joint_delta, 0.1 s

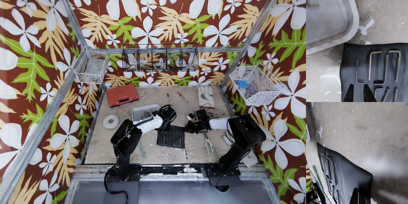R joints 14 99 39 -7 -40 32, 275 -120 17, 13 68 -72, -11 -71 -69, 0. L joints -47 105 71 -42 -7 -38, 277 40 63, 24 -8 -97, -17 -99 4, 15. Camera -118 114 892, 61 -1 -79, -5 -100 -2

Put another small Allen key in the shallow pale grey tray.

R502528501487531495500 L497543503501501492501
